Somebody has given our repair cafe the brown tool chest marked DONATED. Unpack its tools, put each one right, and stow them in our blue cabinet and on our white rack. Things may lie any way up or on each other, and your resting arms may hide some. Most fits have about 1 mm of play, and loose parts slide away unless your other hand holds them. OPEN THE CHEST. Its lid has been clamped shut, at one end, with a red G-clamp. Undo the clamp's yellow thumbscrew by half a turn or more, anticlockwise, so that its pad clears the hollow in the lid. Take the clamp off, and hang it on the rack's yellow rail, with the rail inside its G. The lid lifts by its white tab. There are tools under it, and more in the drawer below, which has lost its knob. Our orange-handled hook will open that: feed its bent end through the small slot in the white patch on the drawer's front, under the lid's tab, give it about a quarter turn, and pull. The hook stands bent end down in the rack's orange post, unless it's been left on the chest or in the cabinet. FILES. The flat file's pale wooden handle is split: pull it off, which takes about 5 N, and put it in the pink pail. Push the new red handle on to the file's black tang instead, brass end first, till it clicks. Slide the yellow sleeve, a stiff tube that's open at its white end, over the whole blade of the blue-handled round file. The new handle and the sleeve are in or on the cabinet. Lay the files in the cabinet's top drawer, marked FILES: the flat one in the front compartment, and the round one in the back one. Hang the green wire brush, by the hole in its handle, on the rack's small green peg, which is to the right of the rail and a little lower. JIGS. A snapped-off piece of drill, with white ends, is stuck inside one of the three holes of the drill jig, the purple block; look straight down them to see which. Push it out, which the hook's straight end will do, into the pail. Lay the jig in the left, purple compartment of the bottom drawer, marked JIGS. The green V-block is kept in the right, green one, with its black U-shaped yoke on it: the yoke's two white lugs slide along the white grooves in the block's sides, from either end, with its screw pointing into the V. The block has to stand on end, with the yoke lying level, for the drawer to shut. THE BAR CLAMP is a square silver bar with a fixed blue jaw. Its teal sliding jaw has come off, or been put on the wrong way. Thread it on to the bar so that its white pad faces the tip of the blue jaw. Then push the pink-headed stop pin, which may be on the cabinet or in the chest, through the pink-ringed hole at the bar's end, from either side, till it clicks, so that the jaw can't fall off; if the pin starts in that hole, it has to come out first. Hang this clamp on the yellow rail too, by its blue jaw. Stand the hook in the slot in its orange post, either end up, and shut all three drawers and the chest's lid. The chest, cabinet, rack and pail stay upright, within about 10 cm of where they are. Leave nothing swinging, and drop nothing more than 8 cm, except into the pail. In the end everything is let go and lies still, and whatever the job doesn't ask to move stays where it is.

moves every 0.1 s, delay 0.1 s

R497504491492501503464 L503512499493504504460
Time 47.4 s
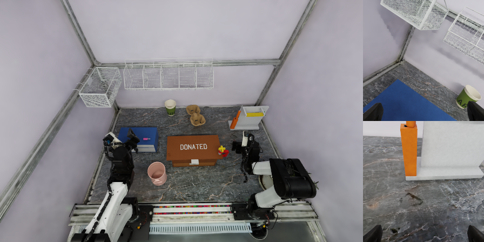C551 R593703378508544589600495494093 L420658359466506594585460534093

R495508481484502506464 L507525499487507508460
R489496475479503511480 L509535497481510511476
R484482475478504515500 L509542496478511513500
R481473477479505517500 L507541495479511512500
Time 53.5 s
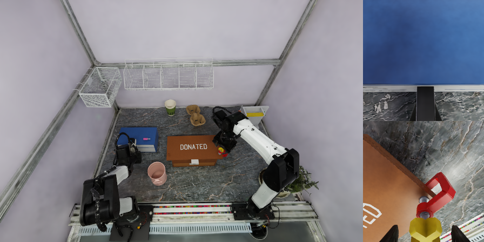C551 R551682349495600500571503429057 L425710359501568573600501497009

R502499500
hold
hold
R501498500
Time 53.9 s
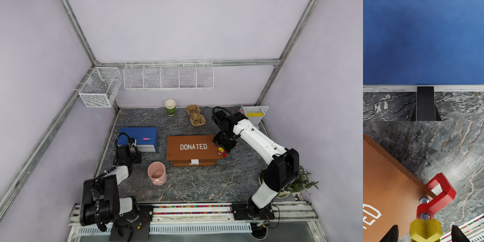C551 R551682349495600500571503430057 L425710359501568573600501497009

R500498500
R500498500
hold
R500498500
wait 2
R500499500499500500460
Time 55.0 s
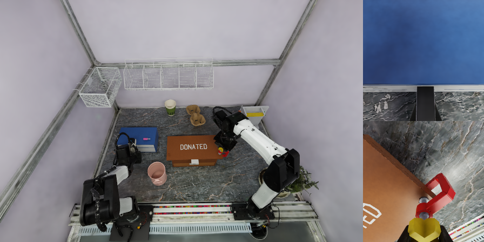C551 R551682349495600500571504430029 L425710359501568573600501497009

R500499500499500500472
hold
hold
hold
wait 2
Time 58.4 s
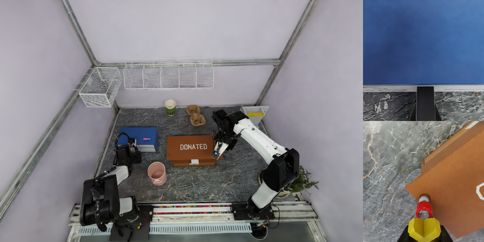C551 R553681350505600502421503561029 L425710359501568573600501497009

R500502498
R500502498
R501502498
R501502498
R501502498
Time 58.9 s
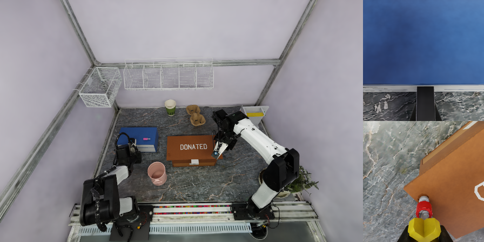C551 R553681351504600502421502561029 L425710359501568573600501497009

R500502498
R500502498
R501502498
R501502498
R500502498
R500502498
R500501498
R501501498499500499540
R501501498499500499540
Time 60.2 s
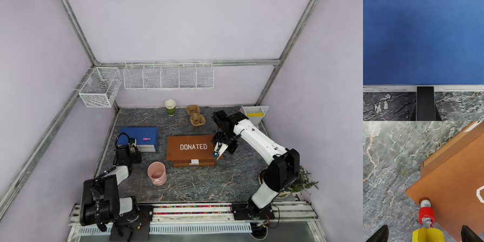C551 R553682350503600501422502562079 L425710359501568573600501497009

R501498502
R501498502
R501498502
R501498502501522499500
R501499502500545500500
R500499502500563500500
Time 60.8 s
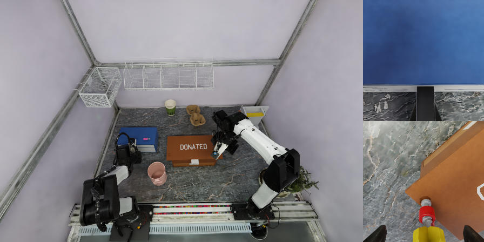C551 R553682350504600501424503565083 L425710359501568573600501497009

R500500501500572501500
R500500502500577501500
R500500501500580501500
R500500501500581501500
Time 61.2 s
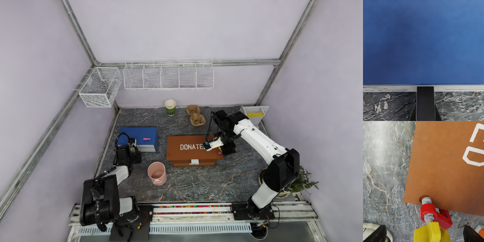C551 R553682349504600498486503599083 L425710359501568573600501497009

R500500502500581501500
R500500502500559501500
R499500502501537501500
R499500503501519500500
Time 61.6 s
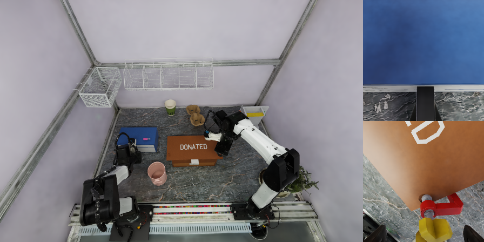C551 R553682348502600496551503586083 L425710359501568573600501497009

R499500503501510500500
R499500503501505500500
R498499504502502501500
R498499504
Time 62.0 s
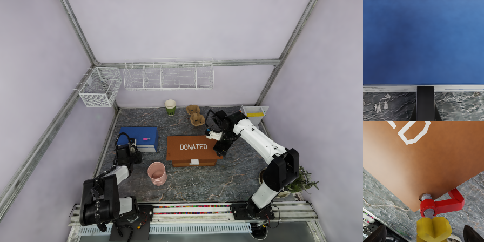C551 R553682348502600495562503579083 L425710359501568573600501497009

R498499504
R498499504
R498499503
R499499502
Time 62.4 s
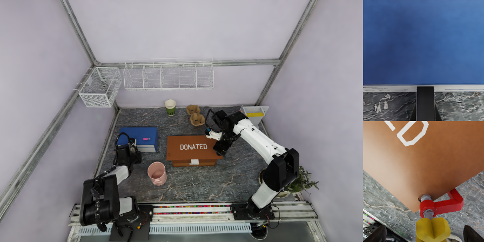C551 R553682348501600495562503578083 L425710359501568573600501497009

hold
hold
hold
hold
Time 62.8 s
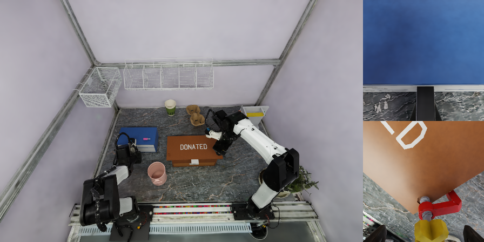C551 R553682349501600496562502578083 L425710359501568573600501497009

hold
R500499499500500500460
R500499499500500500460
R500499499500500500460
R501499499500500500460
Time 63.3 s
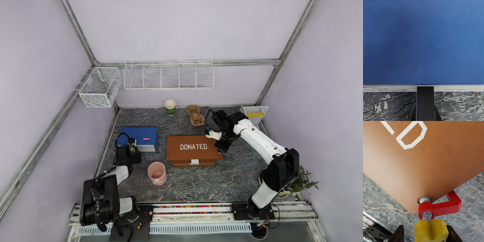C551 R553682349501600496562502578040 L425710359501568573600501497009

R500500499500500500465
R500499499500500500472
R500500499500500500472
R500499499500500500472
R500500499
R500500499
R500500499
hold
R500500499500482500490
R500500500500463499490
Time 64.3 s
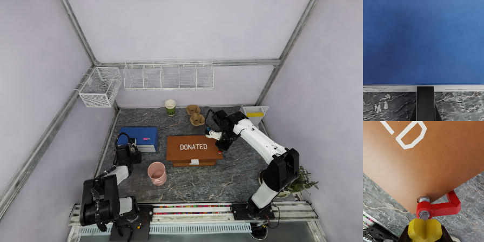C551 R553682349501600496561502579029 L425710359501568573600501497009

R500500500500448499490
R500500499500440499490
R500500499500436499490
R499500499500434499490
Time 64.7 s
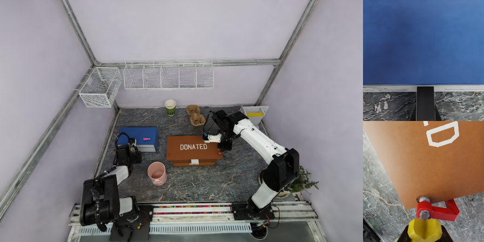C551 R554682349503600497520502598029 L425710359501568573600501497009

R499500499500434500490
R499500499500433500490
R499500499500451500490
R499500499499469500490
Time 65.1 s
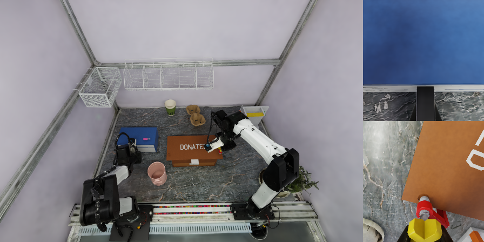C551 R554682350505600500460502592029 L425710359501568573600501497009

R499500499499484501490
R499500499499492501490
R499500499499496501490
hold
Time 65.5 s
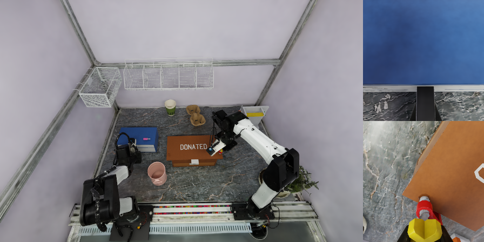C551 R554682350505600500444503583029 L425710359501568573600501497009

hold
hold
hold
hold
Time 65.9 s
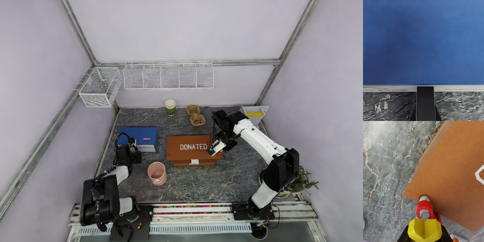C551 R554682350505600500442503582029 L425710359501568573600501497009

hold
hold
hold
hold
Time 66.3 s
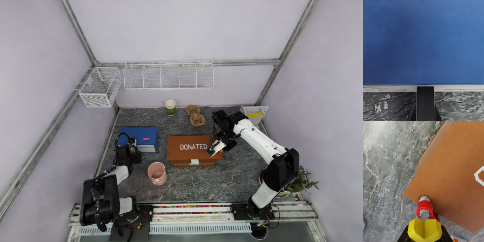C551 R553682350505600500442503582029 L425710359501568573600501497009

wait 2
R500500499500523500490
R500499500500546500490
R501500500500565500490
R502500501500575500490
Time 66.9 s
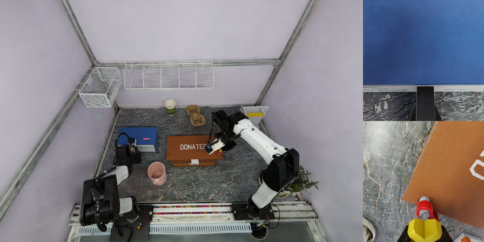C551 R553682349503600498462503593029 L425710359501568573600501497009

R502500501500580500490
R502500501500582500490
R502500501499583500490
R502500501499584500490
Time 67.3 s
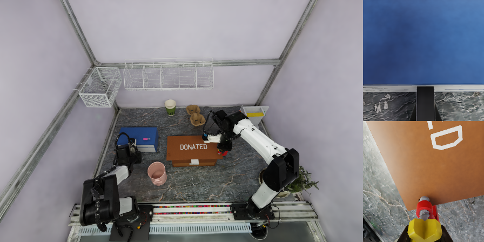C551 R553682349501600496535503594029 L425710359501568573600501497009

R500500501500561499490
R498500502501538499490
R498500503502520498490
R497500503502510498490
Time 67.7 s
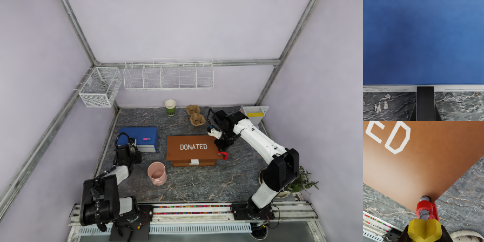C551 R552682348498600495580504560029 L425710359501568573600501497009

R497500504502505498490
R499500504502503498490
R500501504502501498540
R500502504501501498540
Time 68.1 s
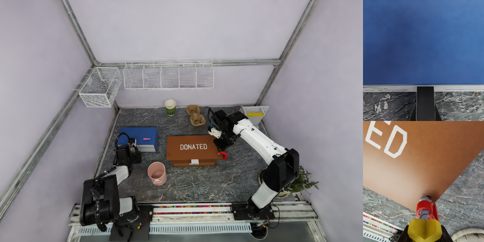C551 R551681348498600495583504555029 L425710359501568573600501497009

R500502504501500498540
R500502504501500498514
R501503503501500498509
R501504502
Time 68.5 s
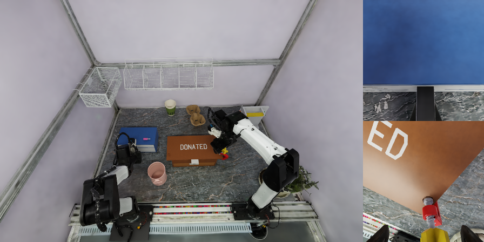C551 R551681348498600496584504555077 L425710359501568573600501497009

R501503502
R501503502
R501503501
R501502501
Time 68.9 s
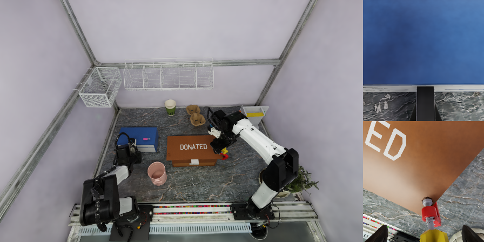C551 R551681348499600496584503555080 L425710359501568573600501497009

hold
hold
R501502499
R501501498
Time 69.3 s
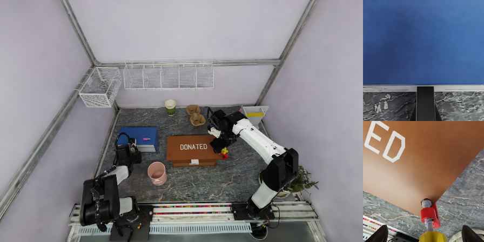C551 R551681349499600497584503555080 L425710359501568573600501497009

hold
hold
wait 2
R499486496499498502500 L501505487496500500500
R498473492499496505500 L502510474493500499500
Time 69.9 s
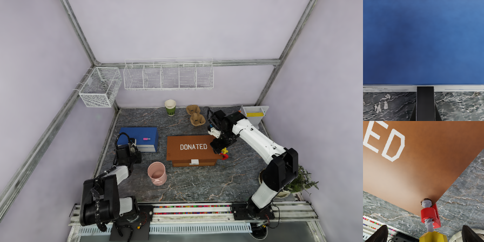C551 R551682349499600496584503555080 L425710359501568573600501497009

R497466493501493513500 L503511462488501499500
R497465496503491520500 L504513453485501499500
R502469494506490525460 L504512453484501499500
R505470494509489527460 L504513453483501499500
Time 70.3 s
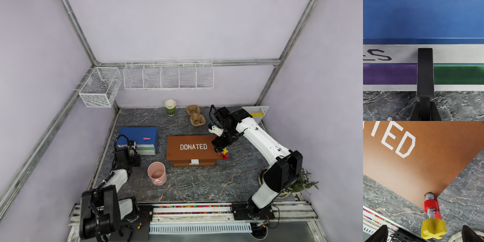C551 R551675348490599497580510559071 L425709352500572570600501498009

R505475492512488527475 L504513455483501499500
R502480494513487527495 L504513456483502499500
R500485497516487527500 L503512459484502499500
R499486498518487526500 L503510462485502499500
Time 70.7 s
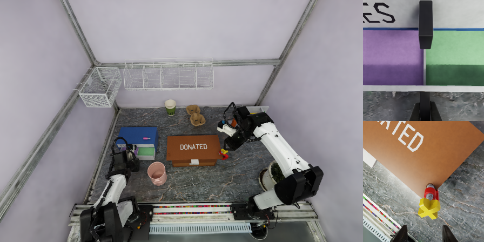C551 R557671345468595503573523564037 L425709343500578563600501498009

R499488499521488524500 L503509467487502499500
R499487500524488523500 L503507470488502500500
R499489501527489522500 L503505474491502500500
R500491502528489521500 L502504476492501500500
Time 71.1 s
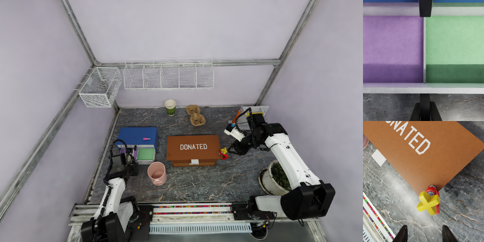C551 R560672343450585513564527572037 L426709336500582557600501498009

R500494503530489519500 L502503478494501500500
R501495504532489517500 L502504480495501500500
R502501503532491515500 L501504484495501500500
R503505502532492513500 L501505489496501500500
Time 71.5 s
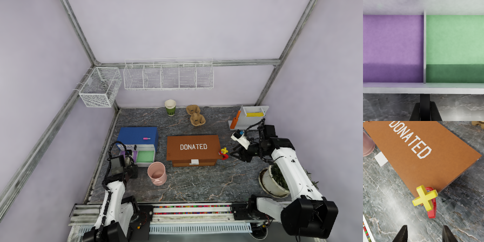C551 R563676341438574525558523578037 L426709333500583556600501498009

R502508502528493510500 L501505492497501500500
R501506503524494508500 L501505492497501500500
R500501505521495506500 L501505492497501500500
R500499505518496505500 L501505492497501500500
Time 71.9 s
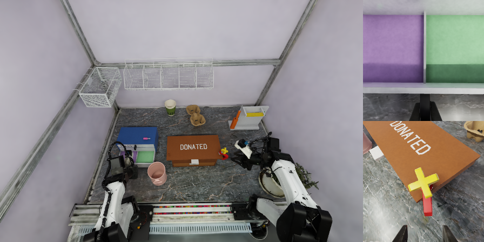C551 R566685339431562537554511583037 L426708332500583555600501498009

R499497504516496505500 L501505492497501500500
R499496503514496505500 L501505492497501500500
R498494503512497504500 L501505494497501500500
R498493502510497504500 L501505495497501500500
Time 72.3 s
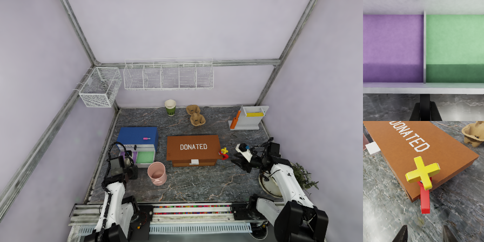C551 R567689339429557541553505584037 L426709332500583555600501498009

R498494501509498504500 L501505496
R499495500508498504500 L501504496
R499497500507498504500 L501504496
R498494501507498504500 L501503497
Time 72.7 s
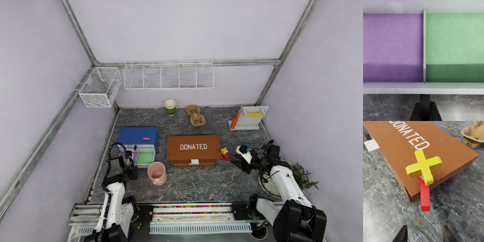C551 R567691339428555543553503585037 L426709331500584554600501498009

R497492501506498504500 L501502498
R497491502506498503500 L501502498
R497490502505498503500 L501501498
R497490501505498503500 L501501498
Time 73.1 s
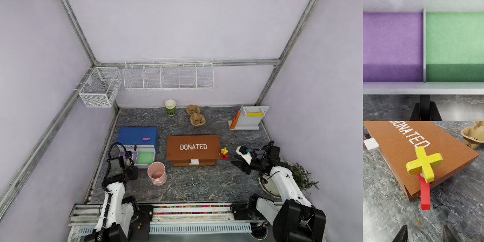C551 R567691339428554543553502585037 L426709331500584554600501498009

R497490501505498503500 L501501498
R498491501504499503500 L501501499
R499493501503499502500
R499496501
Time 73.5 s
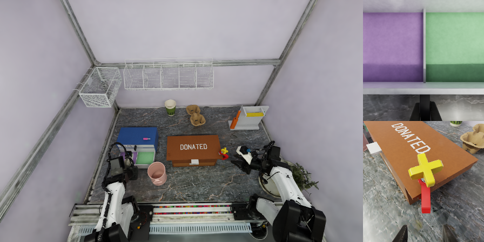C551 R567690339427552544552501585037 L426709331500584554600501498009

hold
hold
hold
hold
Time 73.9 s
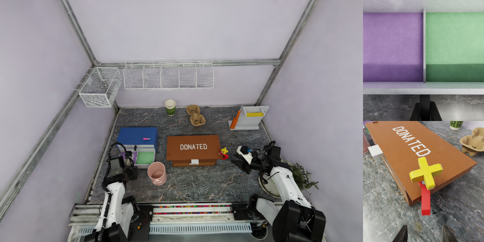C551 R566689339426550544552501586037 L426709331500584554600501498009

R497502507501501500500
R494504512502502500500
R493506514
R492508512
R495509511499503499500
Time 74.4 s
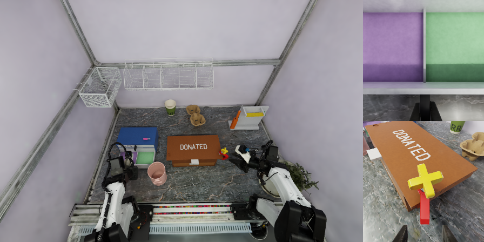C551 R564689342425548545551499586037 L426709331500584554600501498009

R496511509498503498500
R498511507498503498500
R498511505498502498500
R497512503497502498500
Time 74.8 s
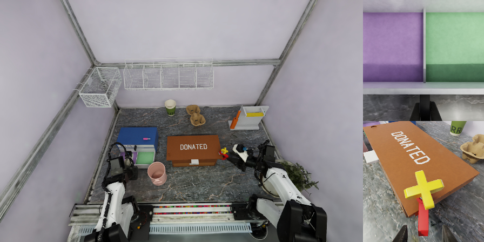C551 R562690343424547545550498586037 L426709331500584554600501498009

R496513502496501498500
R498512502496502498500
R500511503497502498500
R502509502498503498500
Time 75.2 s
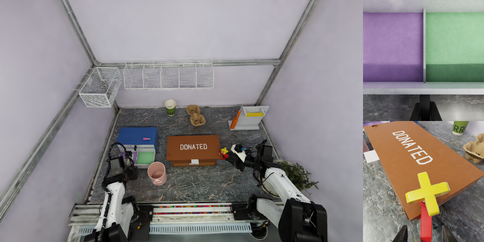C551 R560691344424547544549499587037 L426709331500584554600501498009

R502509502498502498500
R502508501498502498500
R502508501498502497500
R501507501498502498500
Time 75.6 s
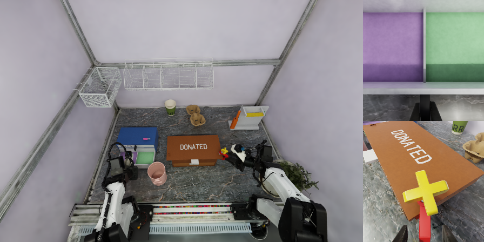C551 R560692344424548544550499587037 L426709331500584554600501498009

R501505500
R501503500
hold
hold
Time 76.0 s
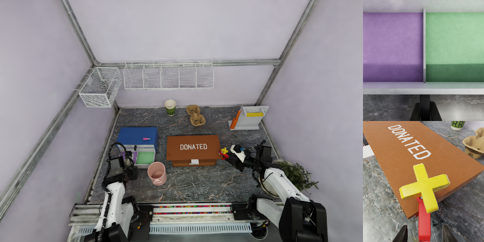C551 R560693344426550545551500586037 L426709331500584554600501498009

hold
R500500500500500500464
R500500500500500500464
R500500500500500500485
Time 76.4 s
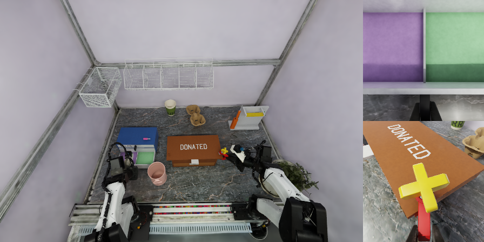C551 R560694344426550545551500586013 L426709331500584554600501498009

R500500500500500500490
R500500500500500500490
R500500500500500500490
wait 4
R502504497493501495490 L501500499500500499518
R503508493486502490490 L501500499500500499518
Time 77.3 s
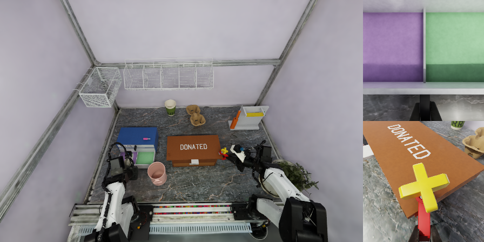C551 R560694344426550545551500586012 L426710330501585553600501498012

R504506492481503483490 L501501499500500500512
R505506492478503479490 L500499501501500500500
R503501493480501478490 L500492501501500500500
R502496494482499479490 L500484500500500500500
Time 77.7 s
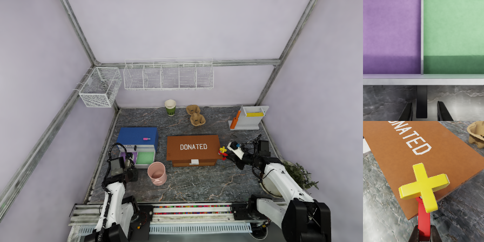C551 R560692344432561540552502586012 L426711328502587550600500498026

R504496493489498486490 L499476504
R506497491495497494490 L497470510505500501500
R510499486498496498490 L496471513506500502500
R512497483499495499490 L497475511506500502500
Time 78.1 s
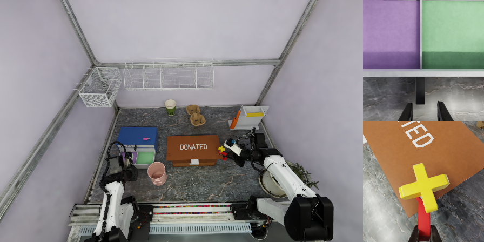C551 R560691344441575531550503586012 L427707327502588548600499498026

R522499477497497499490 L497480511506500502500
R531501472494500498490 L496484512507500502500
R538498482493509496490 L496487511506500501500
R541494495492516494490 L497488512506500501500
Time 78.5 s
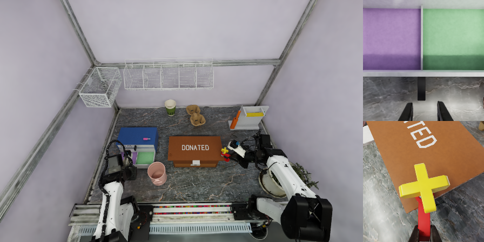C551 R566690341439573531549504587012 L426704327502587549600499498026

R533487510493519494490 L497488512506500501500
R529478523495521495490 L497487512506500501500
R521481520497517497490 L497487512506500501500
R522480523498519497490 L497487512507500501500
